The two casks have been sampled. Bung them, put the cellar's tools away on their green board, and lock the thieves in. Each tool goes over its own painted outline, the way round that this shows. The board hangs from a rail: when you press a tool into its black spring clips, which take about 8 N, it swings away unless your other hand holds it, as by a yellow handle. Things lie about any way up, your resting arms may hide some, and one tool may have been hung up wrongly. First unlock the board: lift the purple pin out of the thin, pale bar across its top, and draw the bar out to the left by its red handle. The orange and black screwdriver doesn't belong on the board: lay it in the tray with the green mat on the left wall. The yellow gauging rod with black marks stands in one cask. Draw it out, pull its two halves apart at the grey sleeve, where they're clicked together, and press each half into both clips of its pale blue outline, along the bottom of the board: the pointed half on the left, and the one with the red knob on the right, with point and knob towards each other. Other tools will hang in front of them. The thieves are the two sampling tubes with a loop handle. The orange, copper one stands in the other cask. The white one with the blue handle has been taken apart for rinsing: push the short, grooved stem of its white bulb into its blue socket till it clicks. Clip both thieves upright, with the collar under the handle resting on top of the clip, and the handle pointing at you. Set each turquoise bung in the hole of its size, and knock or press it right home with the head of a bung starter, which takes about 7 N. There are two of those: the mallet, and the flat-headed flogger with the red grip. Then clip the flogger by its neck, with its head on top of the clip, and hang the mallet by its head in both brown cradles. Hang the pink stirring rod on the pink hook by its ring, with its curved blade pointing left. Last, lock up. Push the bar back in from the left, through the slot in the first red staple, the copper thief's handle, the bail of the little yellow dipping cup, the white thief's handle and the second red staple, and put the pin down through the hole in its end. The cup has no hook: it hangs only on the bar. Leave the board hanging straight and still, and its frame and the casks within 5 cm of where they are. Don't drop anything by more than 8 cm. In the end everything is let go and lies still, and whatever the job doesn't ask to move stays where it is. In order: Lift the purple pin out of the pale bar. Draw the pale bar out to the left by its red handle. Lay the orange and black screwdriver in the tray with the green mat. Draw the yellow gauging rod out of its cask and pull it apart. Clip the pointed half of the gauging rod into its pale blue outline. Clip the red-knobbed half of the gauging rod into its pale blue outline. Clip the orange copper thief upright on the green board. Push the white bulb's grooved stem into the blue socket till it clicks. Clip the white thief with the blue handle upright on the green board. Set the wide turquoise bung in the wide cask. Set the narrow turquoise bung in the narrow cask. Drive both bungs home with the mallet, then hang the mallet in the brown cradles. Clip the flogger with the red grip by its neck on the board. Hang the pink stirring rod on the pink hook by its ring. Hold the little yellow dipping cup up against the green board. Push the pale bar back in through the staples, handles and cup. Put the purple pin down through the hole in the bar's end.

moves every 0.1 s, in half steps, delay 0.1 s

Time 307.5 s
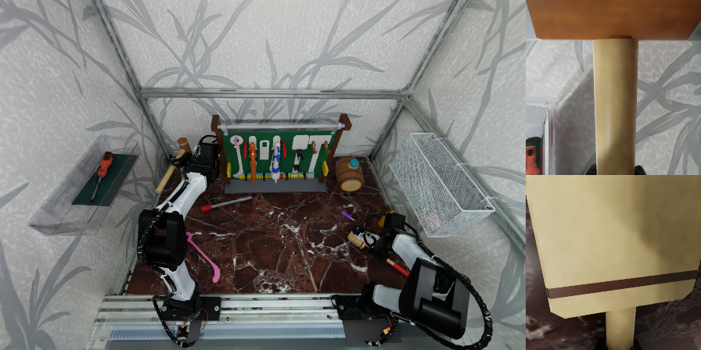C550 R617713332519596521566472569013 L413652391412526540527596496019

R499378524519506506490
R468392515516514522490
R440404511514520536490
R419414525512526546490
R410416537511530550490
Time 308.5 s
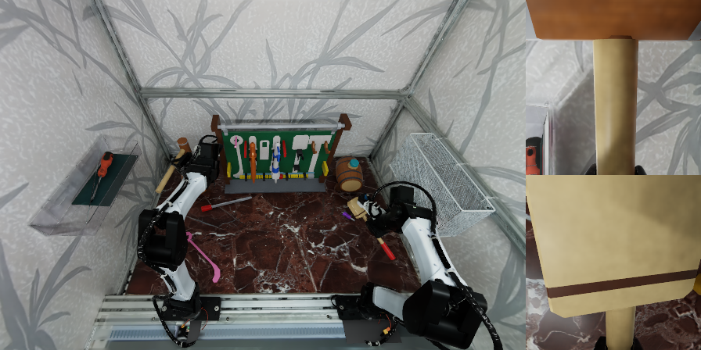C550 R602683347496593537588486545013 L413652391412526540527596496019

R448416576517538551490
R455414582519536552490
R458414587520534550490
R463414590521532550490
R467414593521532552490
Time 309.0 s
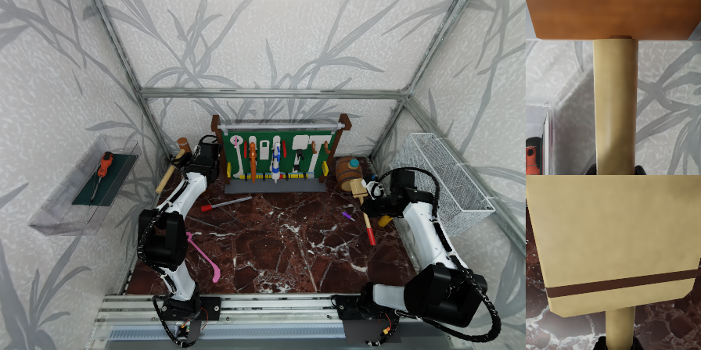C550 R597673362481587546598511519013 L413652391412526540527596496019

R470414596521530552490
R474412597521530552490
R476412597523528552490
R480410596523526554490
R485408595523526554490
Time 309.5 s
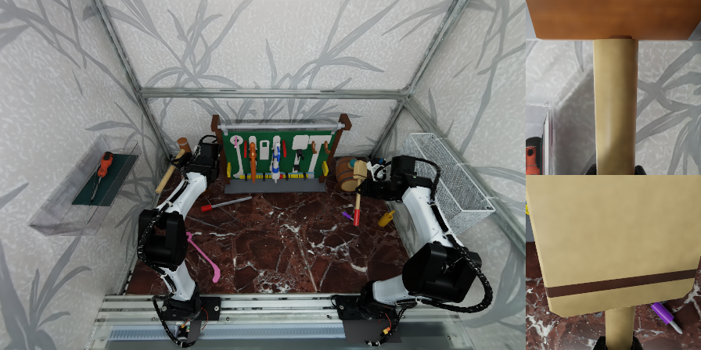C550 R594666377468577555593537501013 L413652391412526540527596496019

R488406598522524556490
R487406595522522556490
R487406593522520556490
R486406589520518556490
R487406585520518556490
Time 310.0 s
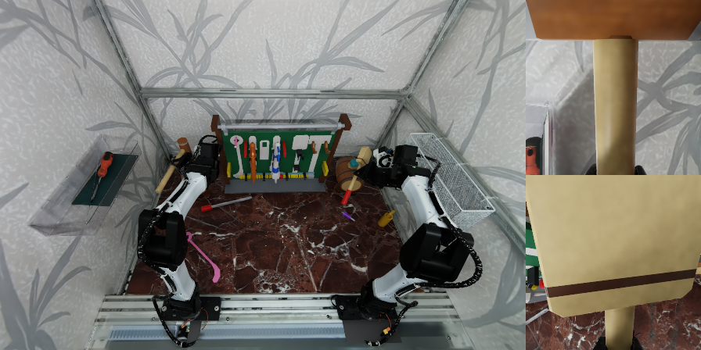C550 R595660393457564564576564487013 L413652391412526540527596496019

R488408581520516556490
R487408577522514556490
R486418571520510558490
R487424565520508558490
R486440552515506559490
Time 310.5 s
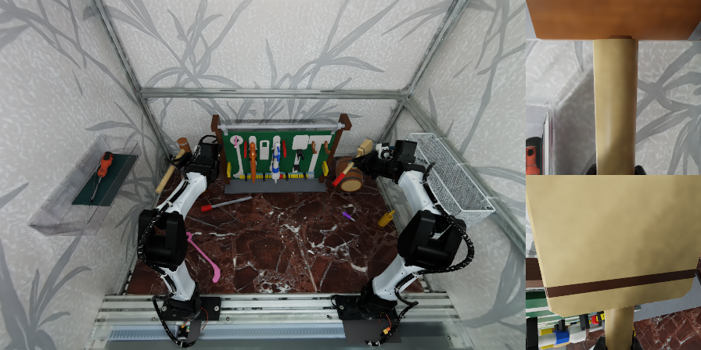C550 R595656405449549570551583479013 L413652391412526540527596496019

R486456542513504558490
R484482525509500549490
R486494515510498537490
R488492509512496527490
R490476508516496518490
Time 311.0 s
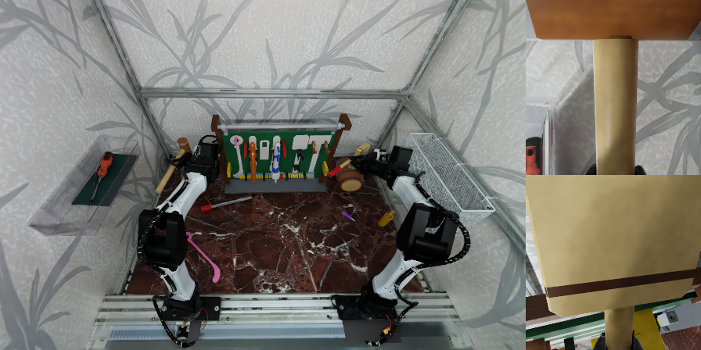C550 R594661410441535573522594473013 L413652391412526540527596496019

R491470510519496508490
R494470509520494504490
R494476509518494502490
R492482506514494501490
R492486506513496499490
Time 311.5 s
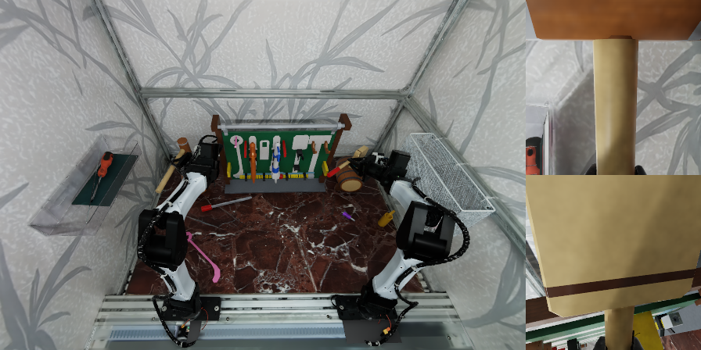C550 R594664410440530574516595474013 L413652391412526540527596496019

R493484505515494499490
R493482505515494499490
R492478506515494499490
R494472507515496499490
R493468505515496499490
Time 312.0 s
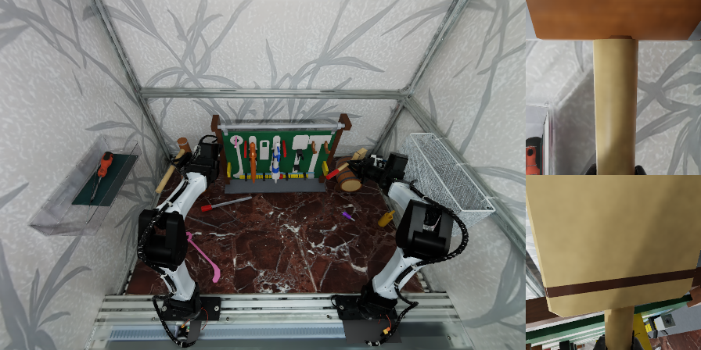C550 R594667410440530574516595475013 L413652391412526540527596496019

R493468505513496499490
R493468505513496499490
R493466505513496499490
R493468505513496499490
R493472503511496498490
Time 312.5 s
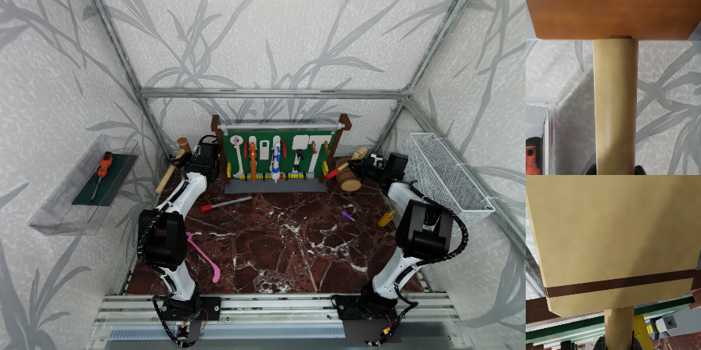C550 R594666411440528574516596476014 L413652391412526540527596496019

R496476501507496497490
R496482501504498499490
R498482502
R498484502
R500486502
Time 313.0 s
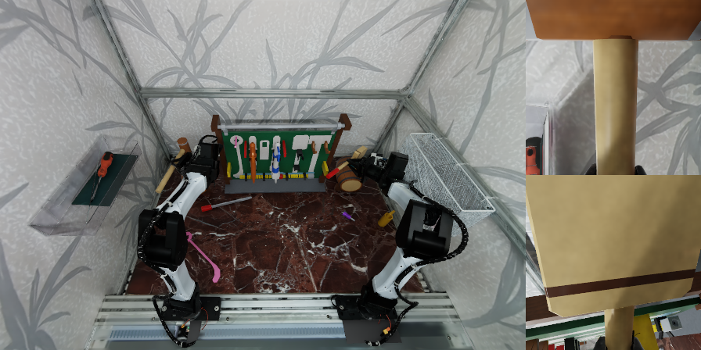C550 R593664411439526574516596479014 L413652391412526540527596496019

R500490500
R500492498
R500494498
R500496498
R500496498
R500496498
hold
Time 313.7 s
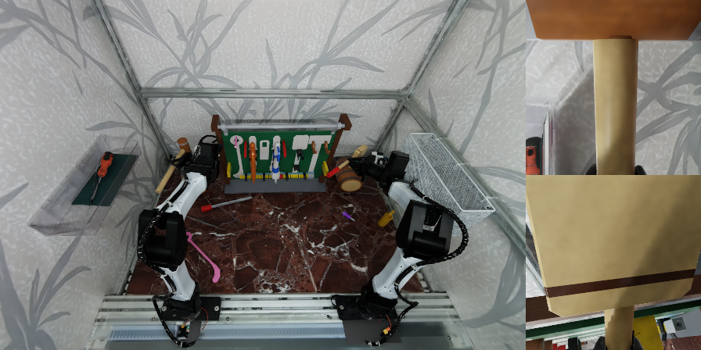C550 R593663411439526575517597480014 L413652391412526540527596496019

hold
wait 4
R500512502
R500522502
R502534502
R502544502
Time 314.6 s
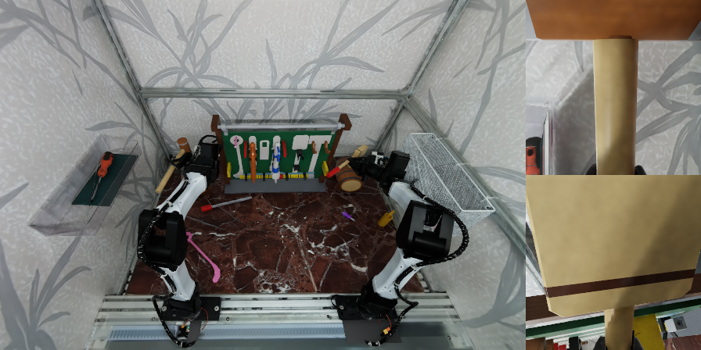C550 R593662411439525575517597481014 L413652391412526540527596496019

R502558500
R500570500
R501582496487500503490
R499592494480502506490
R498598489473502508490
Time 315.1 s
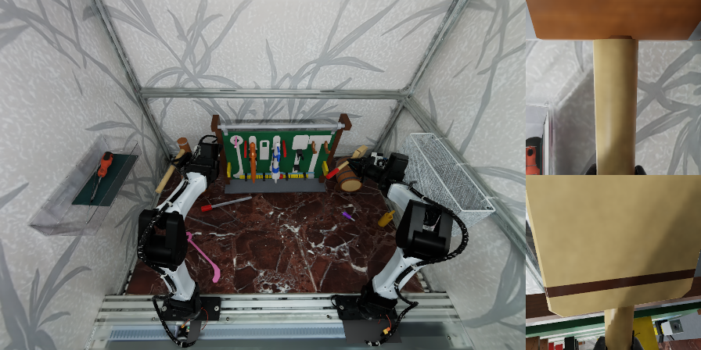C550 R593665411439525575517597482014 L413652391412526540527596496019

R499604487471504510490
R499606485467504511490
R500610484464506512490
R500608484462506512490
R498616481458506513490
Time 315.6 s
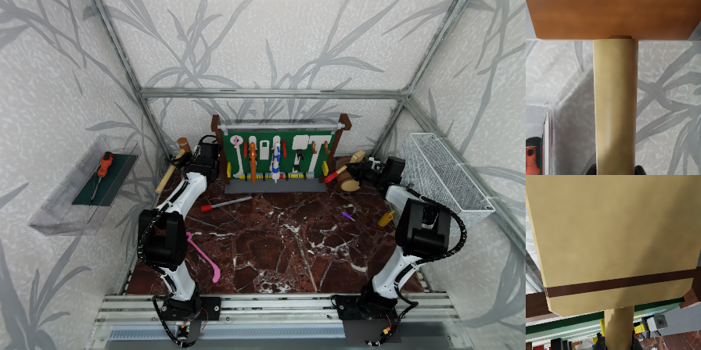C550 R593670410438527574516596477014 L413652391412526540527596496019

R499622479456508515490
R499624479456508515490
R499630477453508516490
R499634475451508516490
R500640473447510517490
R500644471445510518490
R500644471445510518490
R500644471445510518490
R498644471445510518490
R498644471445510518490
R498638471445510516490
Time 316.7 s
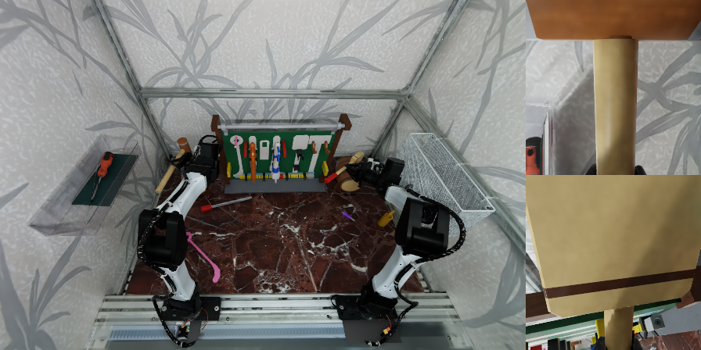C550 R593672410438526574516596479013 L413652391412526540527596496019

R499634469443510518490
R499632469443510518490
R499632469443510518490
R499634469441510517490
R501632469441510517490
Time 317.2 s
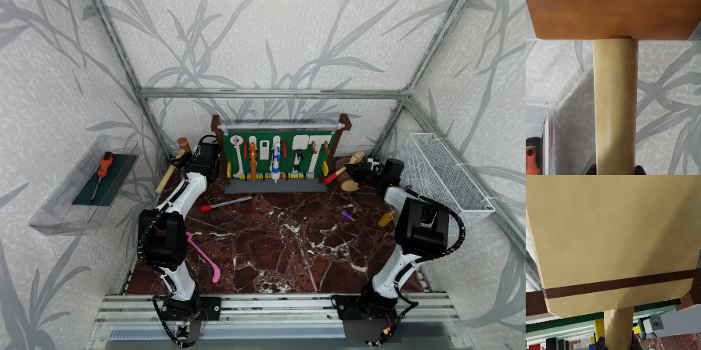C550 R593672410438526574516597479013 L413652391412526540527596496019

R501632469441510517490
R499632469441510517490
R499632469441510517490
R499632469441510517490
R501606476452508514490 L514492485505508497490
R502578484463506510490 L528484467512514494490
R501560488472506508490 L548474449517524488490
R502540492478504505490 L564458443524528485490
R503528497485504505490 L568454452529530482490
R504510501491502502490 L573464457529528480490
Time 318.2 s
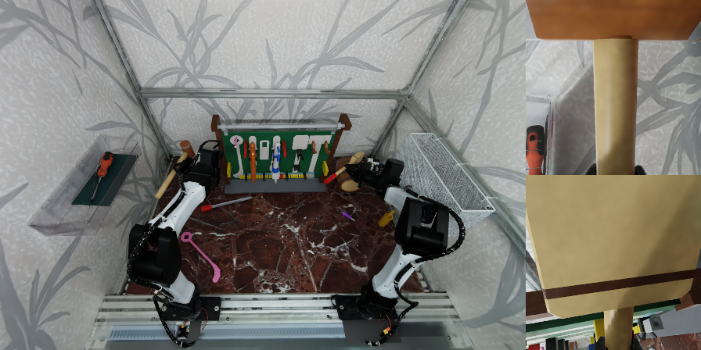C550 R593672410438526574516597479013 L420647382419527552531595500019

R503492505498502500490 L575478460525528479490
R503478507505500497490 L579486460521528480490
R504450509507500495490 L583490461519528478490
R504420509512502494490 L583490459519526478490
R504396509516502493490 L583494461517526479490
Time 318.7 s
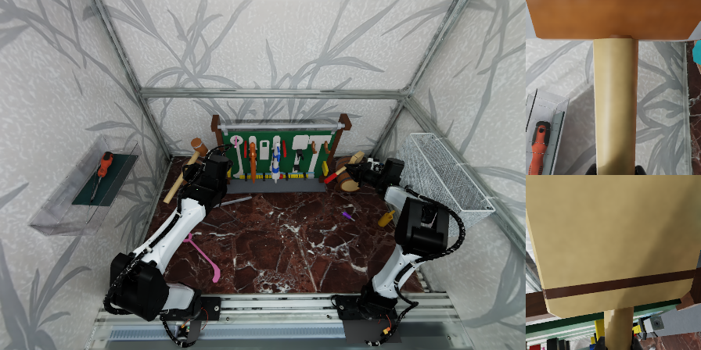C550 R593672410438528573515596477013 L435640375432525569543590509019

R503372505520500492490 L586500464515524479490
R502348502527500492490 L585502468516524477490
R498336500529498490490 L585504470516522477490
R497354495531500482490 L584504474516520477490
R499376494530504476490 L585504476516520477490
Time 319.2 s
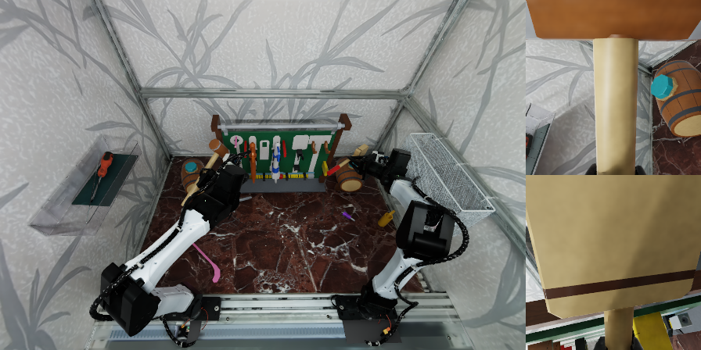C550 R594659411439527574514596476013 L452638370447525581556582511019

R500398492529506470490 L585504478517518477490
R503420488529508463490 L586504485517518477490
R501432486530506460490 L586504491520516476490
R502440482530508458490 L591506496520516476490
R501444486528504465490 L567512501514510483490
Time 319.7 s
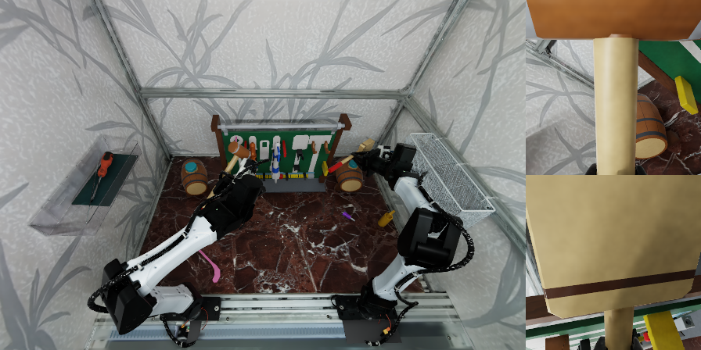C550 R595653409447533578525594478013 L470637367464522591568572509019

R502454484528504465490 L571516504514510483490
R505458485529506463490 L574516507515510481490
R506460483530506460490 L591516506517514477490
R503450486531504464490 L572514506512512482490
R504440484535504463490 L572514508513512480490
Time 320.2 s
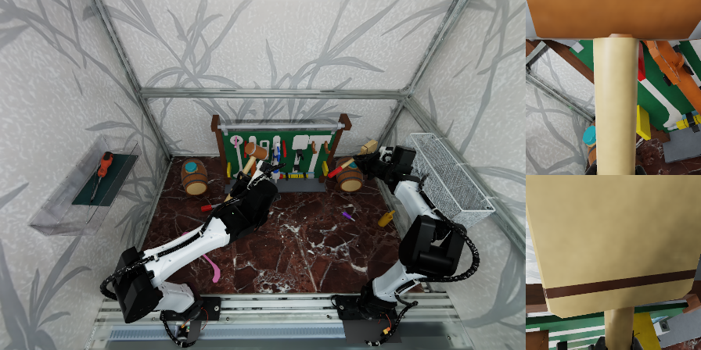C550 R595654406456538581538590479013 L485638368474518595577564509019

R506440481536506459490 L575512511515512479490
R507436477539506455490 L596516512516516475490
R507430487537504461490 L578516508513514480490
R509428490539504462490 L578512509513514480490
R509432488540504460490 L581506512516516477490
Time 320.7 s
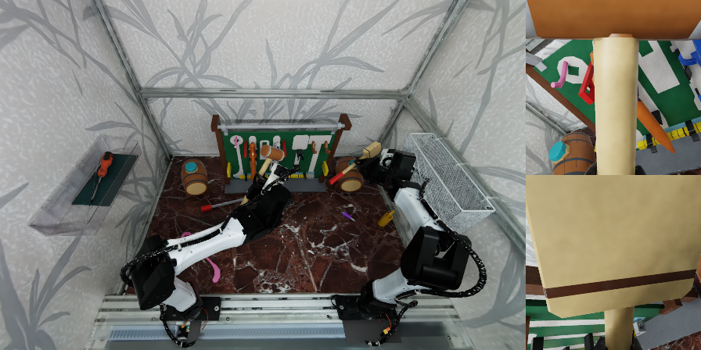C550 R597654400467540585553583481013 L499642370482513598584554508019

R508438481541506456490 L597510516516520475490
R507432487539504464490 L582506510513518480490
R508428492541504462490 L586498511513518478490
R512430492542506460490 L590490512516520475490
R511436486541508456490 L605492518519522471490
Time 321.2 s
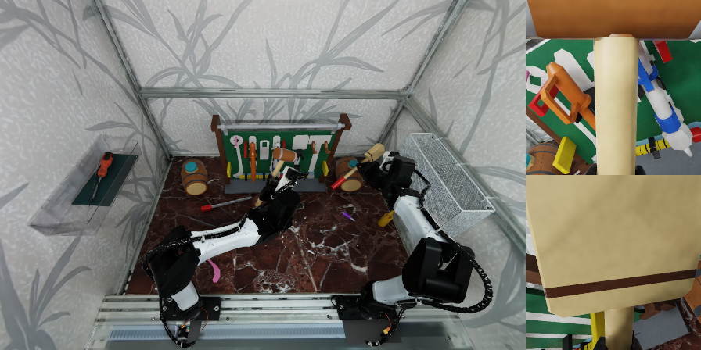C550 R598656396476540588564575483013 L510646373489509599589546506019

R508432492537506463490 L584500511515520479490
R510428492539506462490 L586502511515520481490
R512426491540506460490 L590498510515520479490
R514432485541508456490 L603496515518522475490
R510430492539506464490 L587498507514522483490
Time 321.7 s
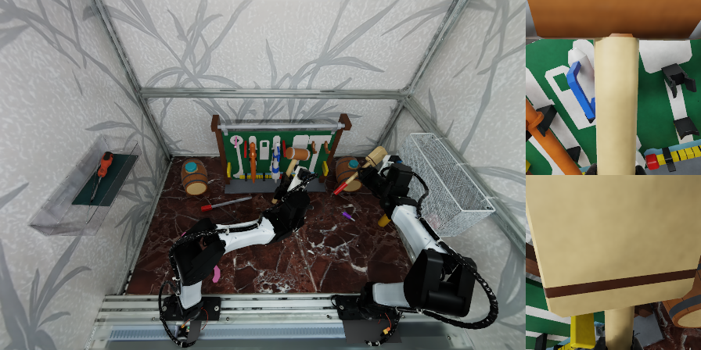C550 R599658392486539591575565484013 L525649378496503600594534503019

R512426494539506462490 L585502507514522483490
R512424492539508462490 L588500510517522479490
R511426486540508458490 L603498515520524476490
R510424492539506464490 L587502507514522483490
R512422492539508462490 L587506507516526483490
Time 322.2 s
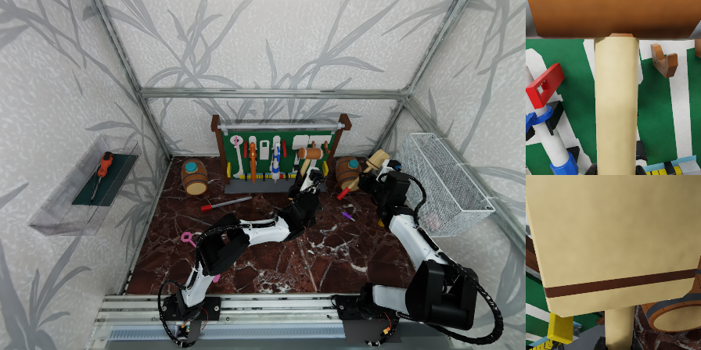C550 R600659387495535594584552485013 L539652382503496600597523498019

R512422491540510460490 L590500510519526478490
R511424486540510458490 L599498516521528472490
R515422481544512452490 L594504521523532470490
R519418482544514451490 L580504520523532470490
R516418485543512456490 L562496514522530474490
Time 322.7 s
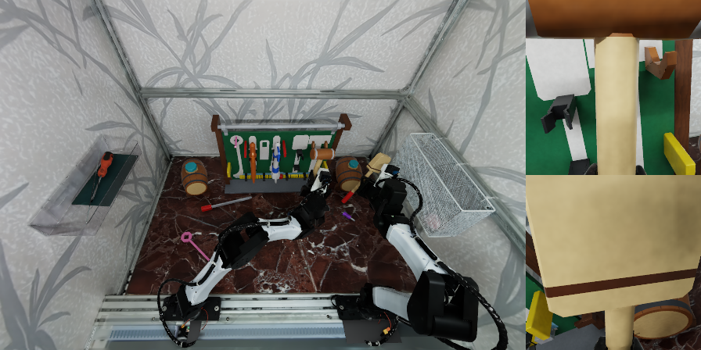C550 R601660383507528596593534484013 L554657388513485598599509489019

R515418489540512458490 L541486518519524480490
R514422491539510462490 L523480524516518485490
R512428492537510465490 L515478526513516489490
R512428492534508469490 L516484522510514492490
R507424495533506473490 L517494514509514498490
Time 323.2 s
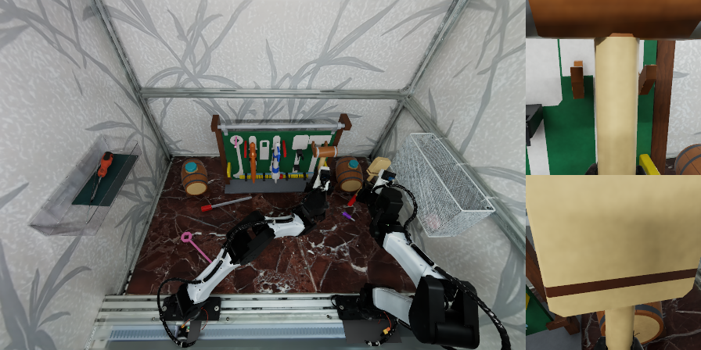C550 R603661381514522597596519481013 L557655393516478596599500483019

R508424494535508471490 L523500505506514499490
R507426489536508469490 L523504497506512501490
R509430488536510467490 L522502495505512503490
R509426486536510467490 L522502495505512503490
R508420492535506473490 L522502495505512503490
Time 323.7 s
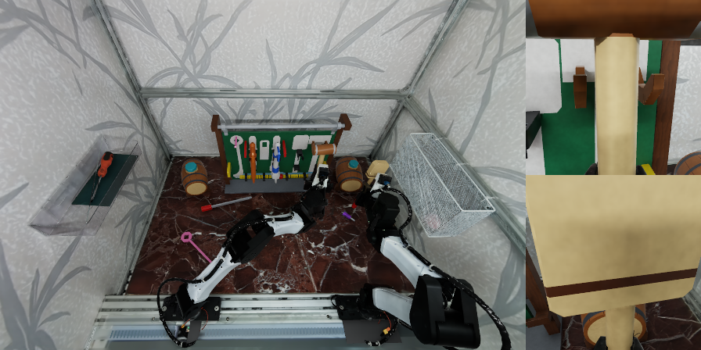C550 R604663379520517597598506479013 L557655394517477596598498482019

R505416495533504481490 L519502496505510503490
R502416498532502487490 L517502496503508503490
R502422498531502491490 L511502496504506501490
R502424498528502492490 L507498497
R500428498528502492490 L502494498
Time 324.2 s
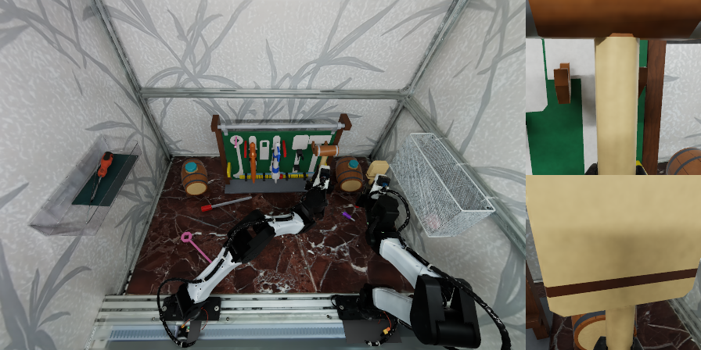C550 R605661378522511597597500478013 L559656394522476595597500477019

R500434498524502493490 L498494498
R500446498521500497490 L498496500
R500462500515500497490
R500476502510500500490
R500488502
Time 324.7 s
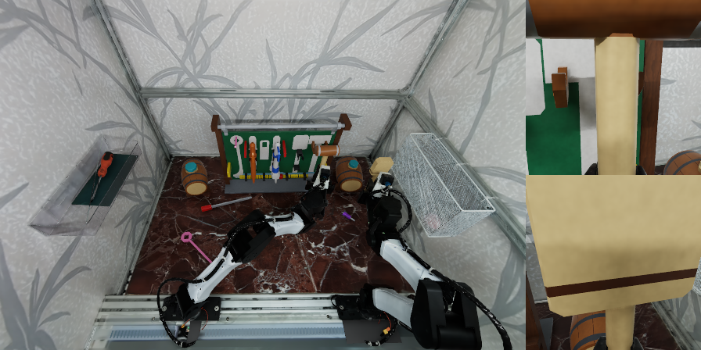C550 R605654378523501597597499477013 L560655394522475594597500477019

R500494502
hold
hold
hold
L497500514
L498500526
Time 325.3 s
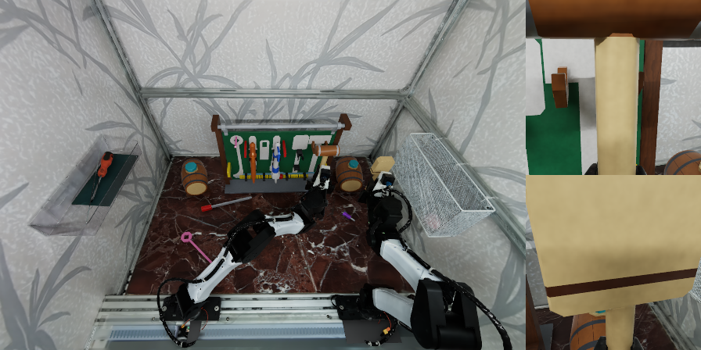C550 R605653378523500597597500477013 L560655394522475594597500477019

L497502538498502502490
L495512548497504505490
L499524551494504507490
L503530550494504507490
L510536545495506505490
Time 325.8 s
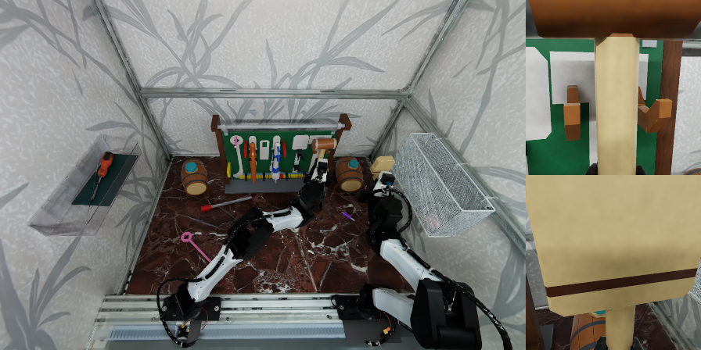C550 R605653378523499597597500477013 L558652401520472594598499478019

R500504500 L511538541492506506490
R500506500 L510532529493506505490
R500504500 L508534520493504505490
L505534513495504503490
L506536510
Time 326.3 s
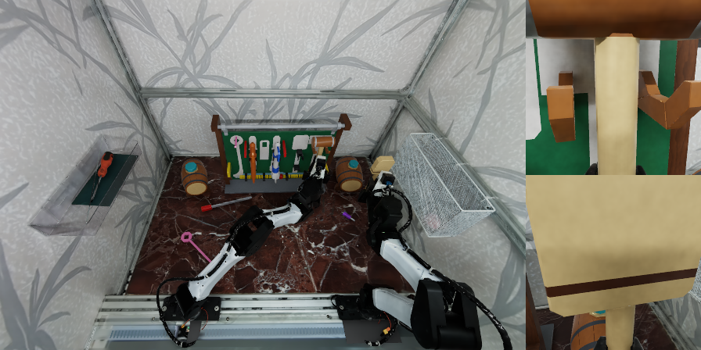C550 R605653378523500597597500477013 L558656406522474594597500478019

L504536509
L502532509
L500526508
L499526506
L497522505
